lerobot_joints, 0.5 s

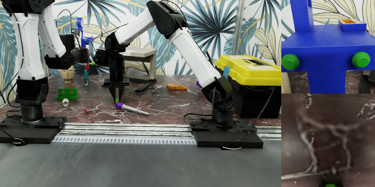R joints 57 131 101 -59 2 52, 242 63 15, 1 1 -100, 8 -100 -1, 16. L joints -11 93 25 68 -8 1, 420 247 187, 100 -6 -1, -6 -100 0, 26. Camera -658 -73 354, 95 4 -32, 4 -100 0
{"right_j1.pos": 56.9, "right_j2.pos": 131.1, "right_j3.pos": 100.9, "right_j4.pos": -58.9, "right_j5.pos": 1.5, "right_j6.pos": 51.9, "right_grip.pos": 17, "left_j1.pos": -10.8, "left_j2.pos": 92.7, "left_j3.pos": 25.0, "left_j4.pos": 68.1, "left_j5.pos": -8.1, "left_j6.pos": 0.6, "left_grip.pos": 27}

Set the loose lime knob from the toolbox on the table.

{"right_j1.pos": 57.0, "right_j2.pos": 131.5, "right_j3.pos": 101.7, "right_j4.pos": -59.7, "right_j5.pos": 1.7, "right_j6.pos": 52.0, "right_grip.pos": 33, "left_j1.pos": -10.8, "left_j2.pos": 92.7, "left_j3.pos": 25.0, "left_j4.pos": 68.1, "left_j5.pos": -8.1, "left_j6.pos": 0.6, "left_grip.pos": 0}
